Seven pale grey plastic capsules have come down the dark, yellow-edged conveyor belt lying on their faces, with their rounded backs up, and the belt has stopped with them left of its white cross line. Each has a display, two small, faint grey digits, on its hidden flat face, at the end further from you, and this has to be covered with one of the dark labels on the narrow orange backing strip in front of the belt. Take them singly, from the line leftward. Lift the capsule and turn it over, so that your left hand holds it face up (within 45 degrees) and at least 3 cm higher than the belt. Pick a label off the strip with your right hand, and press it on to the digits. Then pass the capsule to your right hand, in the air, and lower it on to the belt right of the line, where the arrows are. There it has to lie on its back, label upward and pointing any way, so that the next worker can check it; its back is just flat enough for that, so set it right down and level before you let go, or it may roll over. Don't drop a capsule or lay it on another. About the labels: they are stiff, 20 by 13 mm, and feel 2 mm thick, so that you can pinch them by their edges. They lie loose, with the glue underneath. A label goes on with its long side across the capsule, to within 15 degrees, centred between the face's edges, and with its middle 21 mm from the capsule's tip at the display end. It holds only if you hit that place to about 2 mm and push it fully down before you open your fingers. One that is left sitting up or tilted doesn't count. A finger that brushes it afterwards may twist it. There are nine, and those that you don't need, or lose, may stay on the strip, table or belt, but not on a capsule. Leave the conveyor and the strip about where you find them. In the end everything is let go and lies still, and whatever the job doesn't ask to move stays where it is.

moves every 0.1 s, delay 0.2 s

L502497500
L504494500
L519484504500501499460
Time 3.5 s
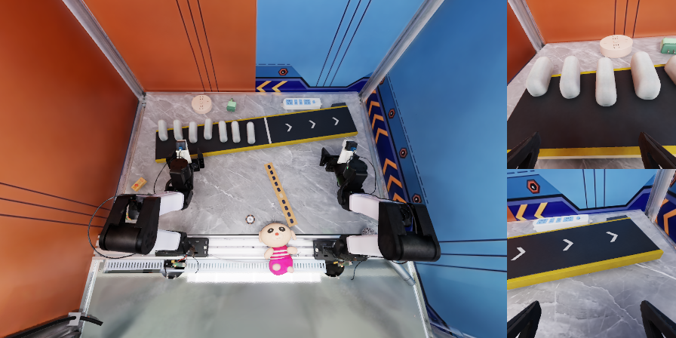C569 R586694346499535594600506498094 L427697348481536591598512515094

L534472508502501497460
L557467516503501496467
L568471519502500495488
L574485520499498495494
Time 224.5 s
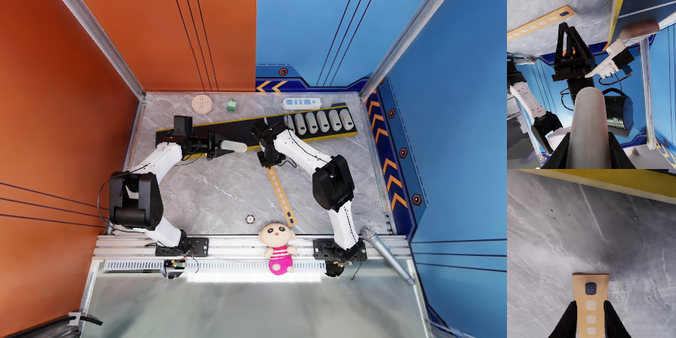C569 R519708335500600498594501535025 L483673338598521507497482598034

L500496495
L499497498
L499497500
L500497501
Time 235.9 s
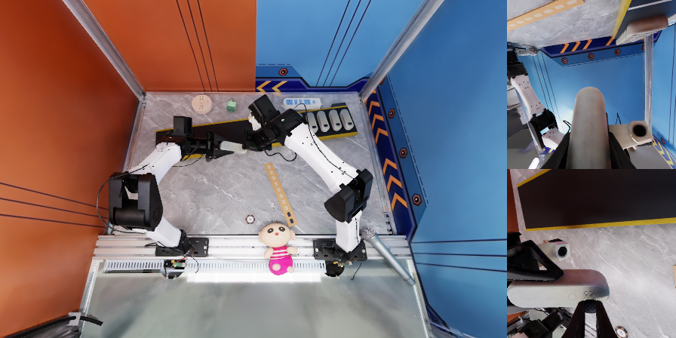C569 R493670336447584511584553510011 L483671336598518505498485599034

R500498500501500501504
R500498500
R500498500501500501490
R500499501
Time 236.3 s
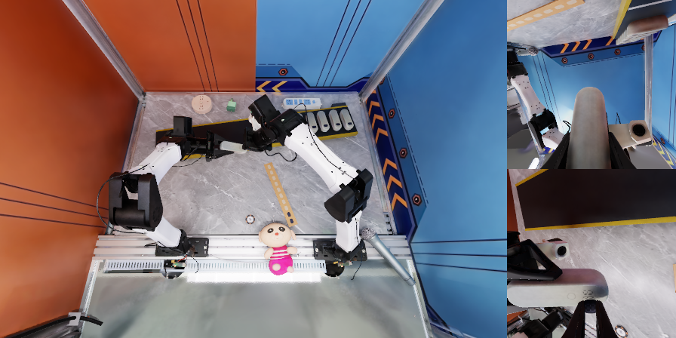C569 R493670336447584510585552510011 L483671336598518505498485599034

R499500501501500501504
R498502501
R497504501500500500490
R495507502
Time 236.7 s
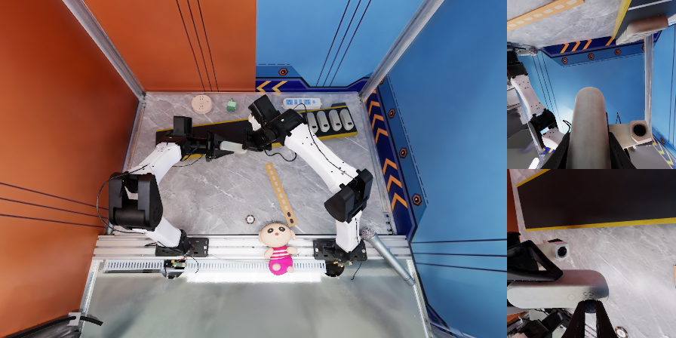C569 R493671336446584511584553510011 L483671336598518505498485599034

R492511502500500500504
R491513502 L500499500
R491516502499500500490 L501499500
R492516502 L502496499
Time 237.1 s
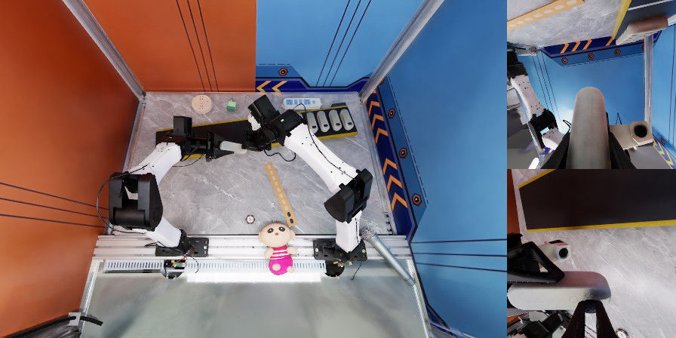C569 R492671337446583512584553510011 L483671336598519505498485599034

R492515502499500500504 L503493498
R492513502 L502493499
R494513501499500500490 L502493499
R495510500 L501495499
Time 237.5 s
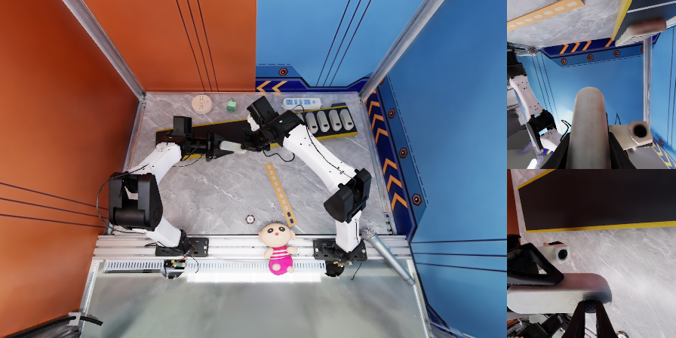C569 R492672337446583512584553510011 L483672336598519505497487599034

R497508499499499500504 L500496499
R498503498 L499497499
R500500497499499500490 L498498499
R500500497 L499498499
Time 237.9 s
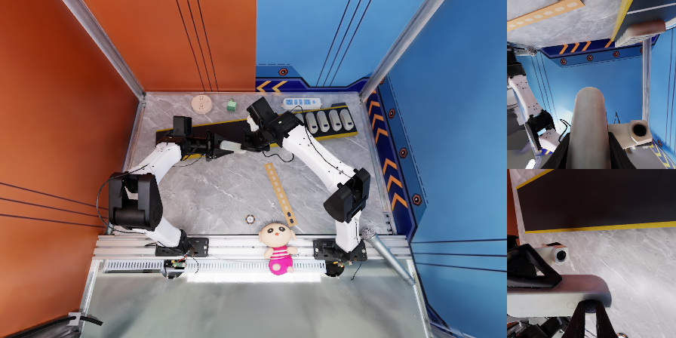C569 R491673337446583512584553510011 L483672337598519506497487599034

R500500497499499500504 L500498498
R500500497 L501498498
R500500497499499500490 L500498498
R500500497 L500498498
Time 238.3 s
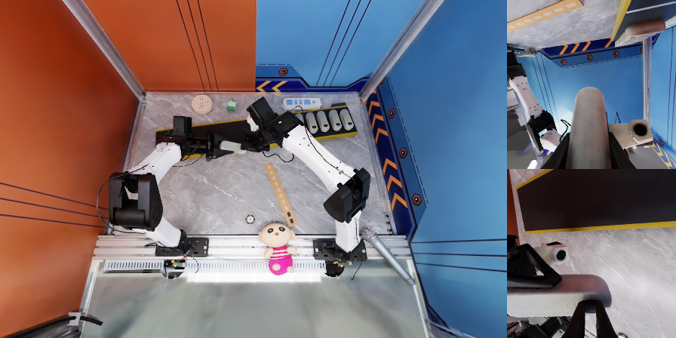C569 R491673337446583512584553510011 L483672337598519506497486599034

R500500498499499500504 L500498498
L501498498
R500500499500500500490 L501498499
L500498499
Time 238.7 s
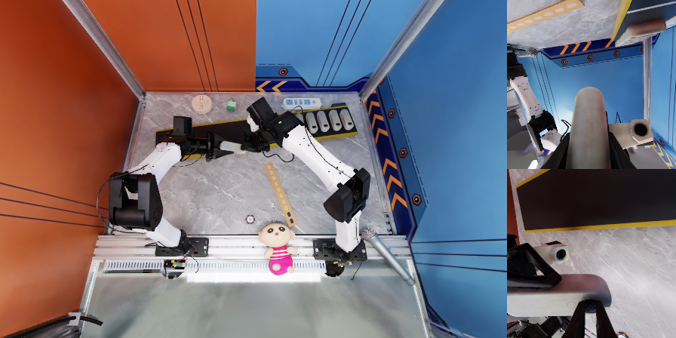C569 R491673337446583511584553510011 L483672336598519505498486599034

R500500499500500500504
hold
R501500500500500500490
R501500500500500500527
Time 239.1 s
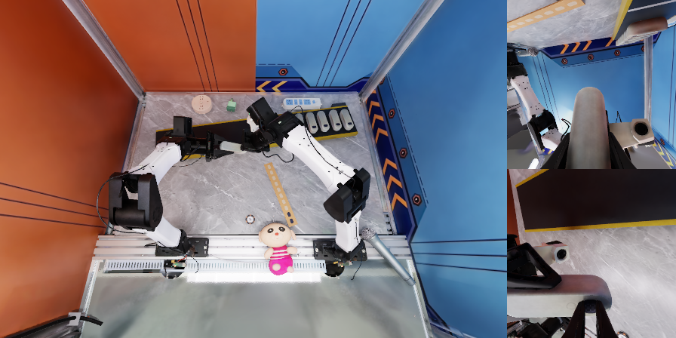C569 R491673337446583511584553510011 L483671336598519505498486599034

R501500500500500500528
R501500500500500500522
hold
hold
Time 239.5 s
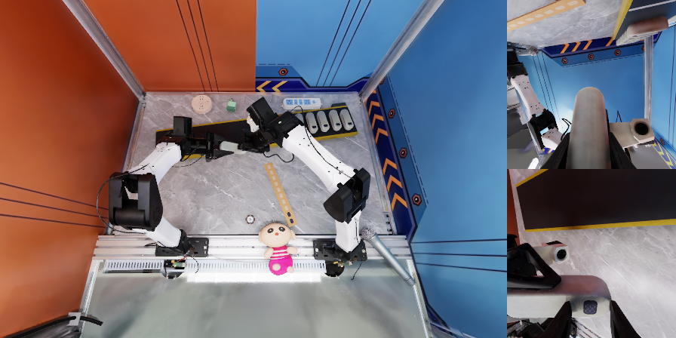C569 R491673336446583511584553510037 L483671336598518505498486599034

hold
R502497500
R504495499
R508487498
R513480497
R513478496502498500500
R511475498505496501500
R508475501514487503500
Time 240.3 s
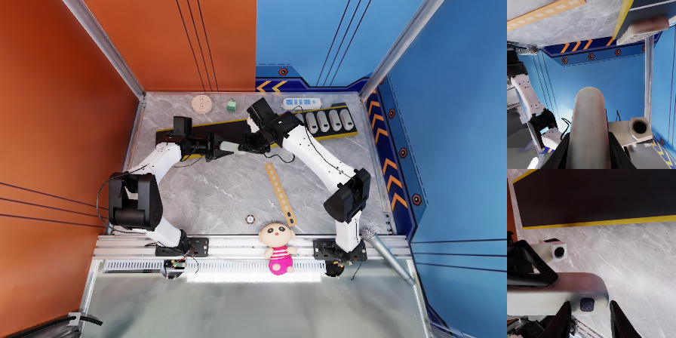C569 R493673335448585509585552511037 L483671336598518504498486599034

R505477502522479504500
R502482502533467505515
R499484505541458506515
R494484509548451507508
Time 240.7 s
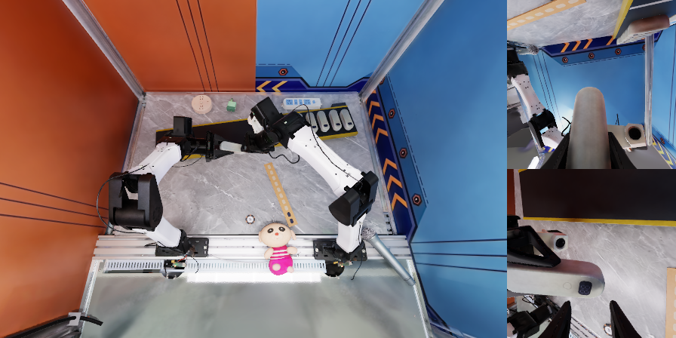C569 R496671333444582511579549537047 L483671336598518504498486599034

R490481512552448509500
R487479512554446510500
R486478510554445510500
R486477508550450509500
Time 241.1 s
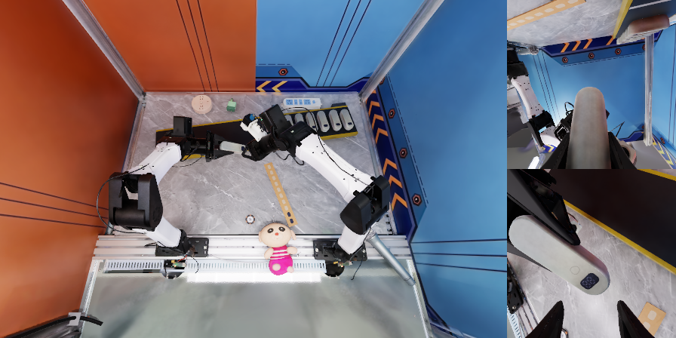C569 R496673334435575512551531580051 L483671336598518504498486599034

R488478506545455509500
R490482504533467507500
R493486502523477506500
R496491502513487504500
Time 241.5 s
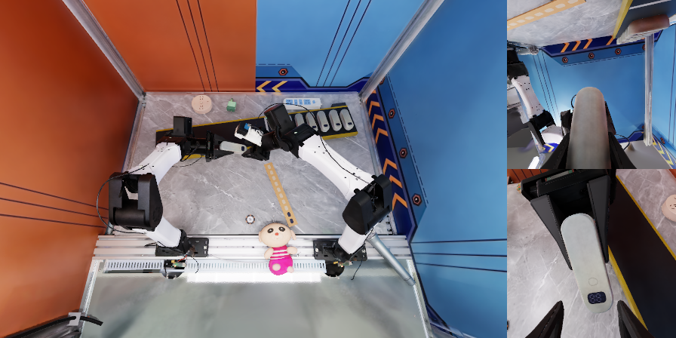C569 R492669336424565508505493600051 L483671336598518504498486599034

R497493503507493503500
R498495503504496503500
R499495504502498503500
R499496504
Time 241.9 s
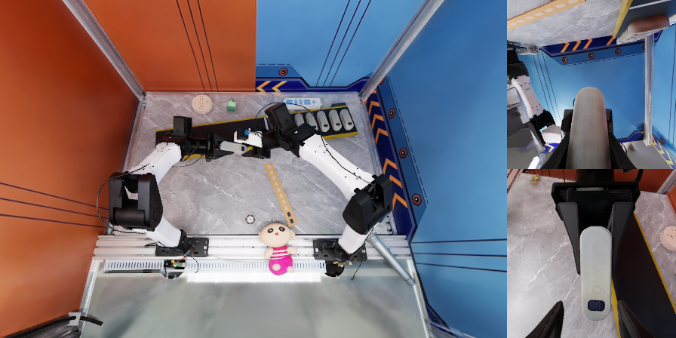C569 R492668335423563507497485599051 L483671336598518504498486599034

R500497504
R499498503
R499499501
hold
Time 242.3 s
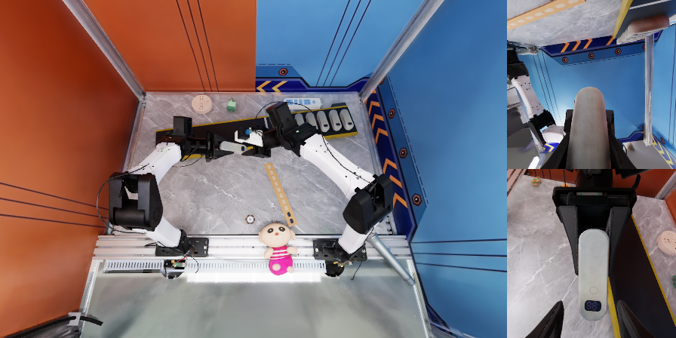C569 R492667336421561507496484599051 L483671336598518504498486599034

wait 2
R498503502
R497504503
R492512504
R488519505
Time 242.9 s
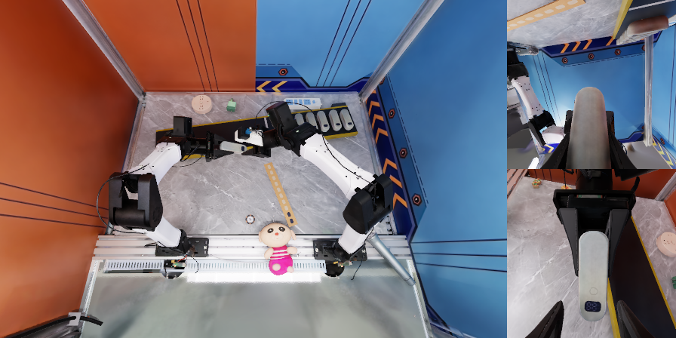C569 R491667336421561507496483599051 L483671336598518505498486599034

R486522505
R486523504
R489518500
R493514499
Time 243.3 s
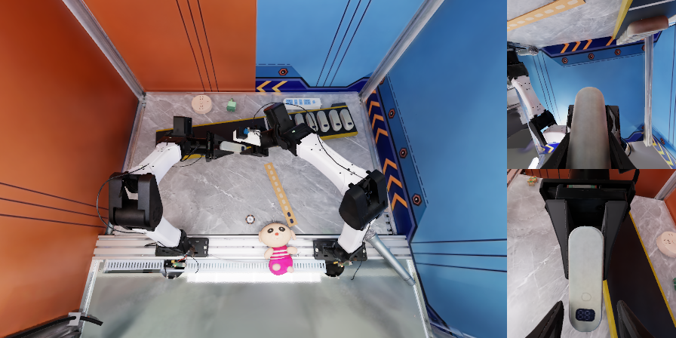C569 R489672339420560507496483598051 L483671336598518505498486599034

R497510498499502498500
R499509498499502498500
R500510498498502497500
R500511497498502497500
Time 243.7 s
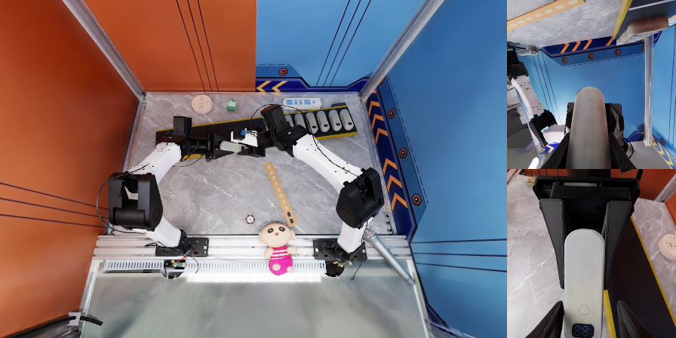C569 R487672339420559507496482598051 L483671336598518505498486599034

R500509497498501497464
R500508498499501498464
R501504501500501499479
R501503501500501499481
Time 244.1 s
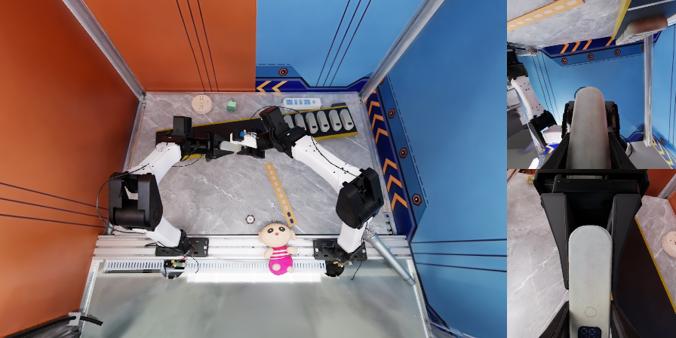C569 R487674338421560507496483599034 L483671336598519505498485599034

R501503501500501499481
R501503501499501499481
R501503501
R501503501
R501503501
R501502501
R501502500
R501502500
R501502500
R501502500
R501502500
R501502501
R501502501
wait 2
L501499500500500500518
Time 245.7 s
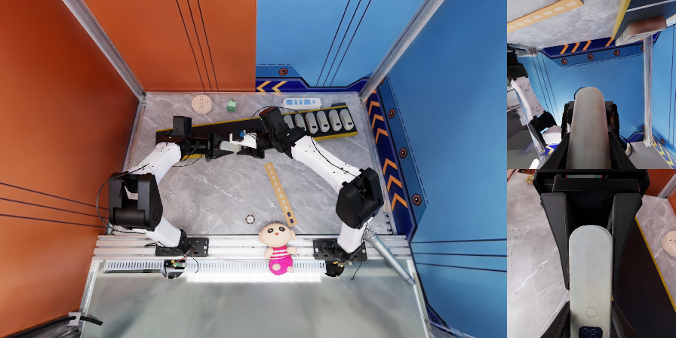C569 R487674338421560507496484599034 L483671336598519505498485599034

L501499500500500500518
R507501500 L500499500500500500516
R512489498502498503490 L499502502
R520478497505496505490 L499503502
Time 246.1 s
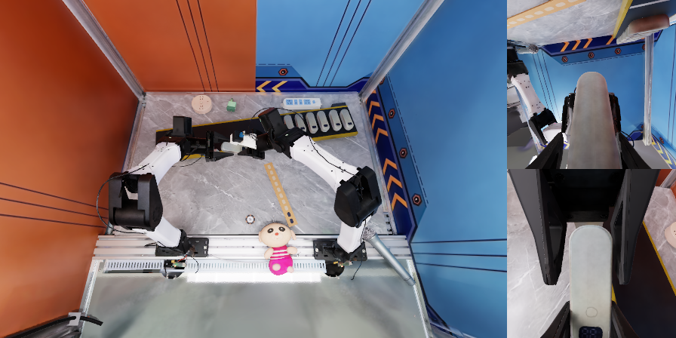C569 R488681339425565507498488599034 L483671336599517504498487599051

R529471500506496507490 L500503502
R531464502507499507490 L500503502
R527455503507501508490 L499503502
R525454511504511506490 L494503504501497502500
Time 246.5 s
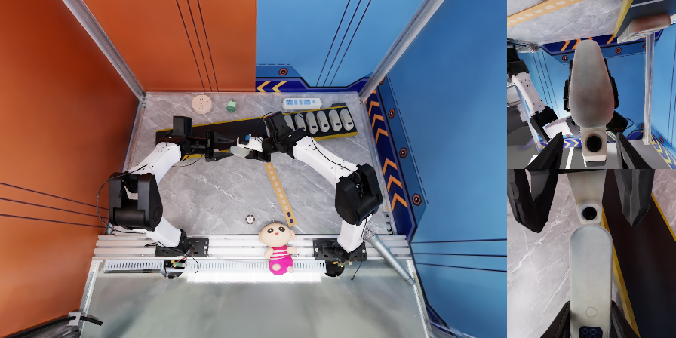C569 R498687340429570507503493600034 L483670336599517504498487599051

R527458519499522502490 L490502506501496502500
R530468528494535498490 L480502510501493501500
R535474536490545494490 L470502514501490501500
R535475543489551493490 L463503517500488501500
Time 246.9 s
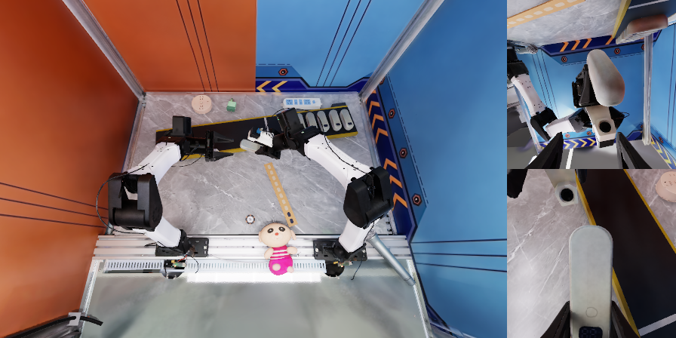C569 R509686346437575519528500596034 L480670338598517508494486599051

R533474548489554492490 L461503517500487501500
R533485550487555491490 L463504515500488501500
R537499546484556490490 L464504514499489501500
R539509539483554490490 L472504511499491501500
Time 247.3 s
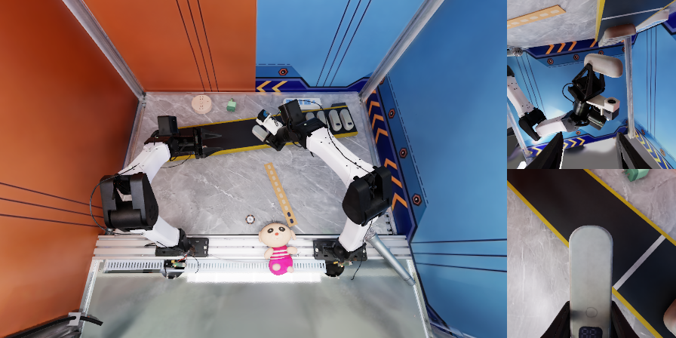C569 R517683358458584534568504574034 L469670343596517520482485597051

R540511533484551490490 L479504509499493501500
R534507522489539493490 L489505505499496501500
R528503514493528495490 L494504503
R519495502497516498490 L497504502
